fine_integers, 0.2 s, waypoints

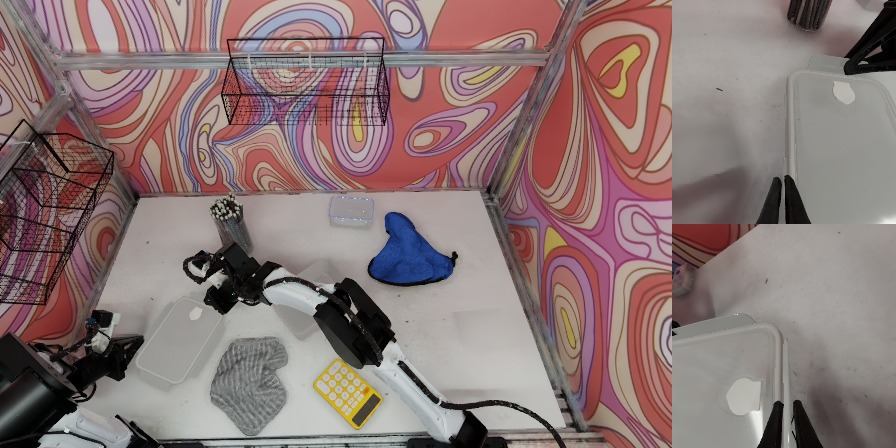R 349 249 42, 9 75 -65, 86 -38 -33, 5. L 244 396 44, 74 -43 -52, -38 -90 21, 2. Camera -120 -67 905, 63 0 -77, -2 -100 -1
34903,24937,4224,-20721,-11432,-6322,532,24404,39631,4420,24319,-3491,12799,193

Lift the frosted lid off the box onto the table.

36426,26287,3589,-20353,-11382,-6640,0,26134,41182,3701,24580,-3891,13152,0
